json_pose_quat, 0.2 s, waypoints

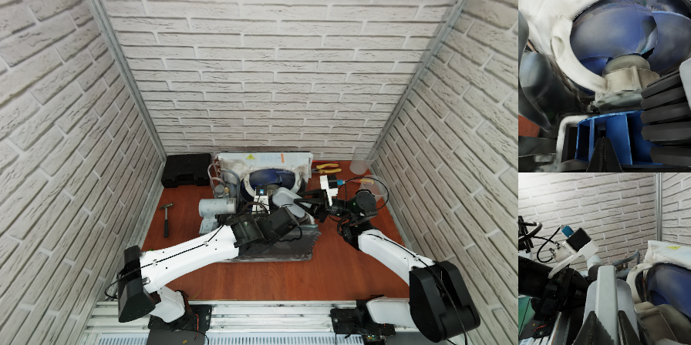R 286 -73 304, 16 98 12, 98 -13 -18, 17. L 268 47 246, 81 2 -58, 2 -100 -1, 0. Camera -95 53 861, 66 0 -75, 2 -100 2
{"right": {"position": [0.286, -0.073, 0.304], "rotation": [0.534, -0.541, -0.384, -0.524], "gripper": 0.017}, "left": {"position": [0.268, 0.047, 0.246], "rotation": [0.009, -0.890, -0.004, -0.456], "gripper": 0.000}}

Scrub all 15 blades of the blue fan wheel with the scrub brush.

{"right": {"position": [0.285, -0.088, 0.289], "rotation": [0.528, -0.560, -0.365, -0.524], "gripper": 0.000}, "left": {"position": [0.266, 0.042, 0.239], "rotation": [0.003, -0.898, 0.008, -0.441]}}
